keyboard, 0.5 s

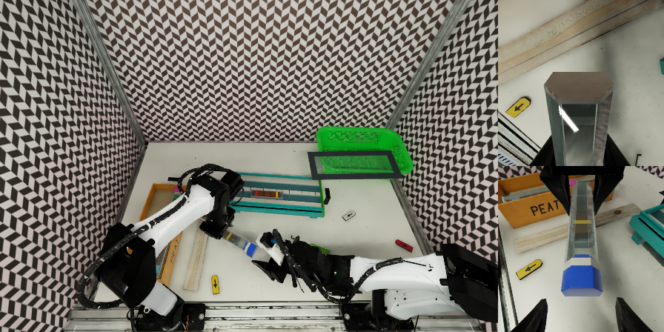R 41 750 276, -75 49 44, 50 -1 87, 58. L -90 756 351, -2 100 3, 49 -1 87, 37. Camera 883, 0 77 63, 100 -1 0

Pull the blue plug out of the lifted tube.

R> a12 f4 w6 L> x12
